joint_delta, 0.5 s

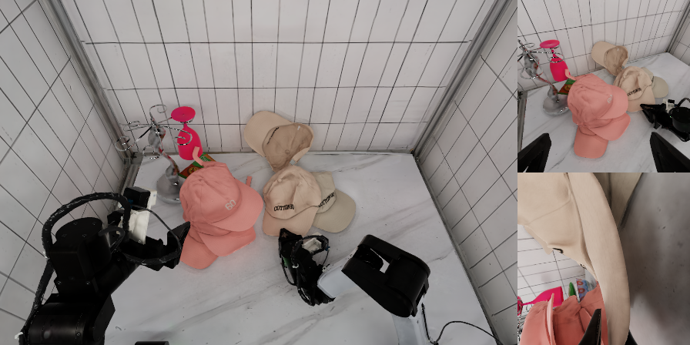R joints 49 119 43 50 33 106, 366 -19 43, 91 21 -37, -36 -6 -93, 11. L joints 0 41 71 -53 20 8, 215 246 384, 86 -35 -38, -38 -93 0, 91. Camera -96 61 903, 64 0 -77, -1 -100 0

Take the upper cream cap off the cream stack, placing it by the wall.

R486406452526501453489 L500500500500500500499
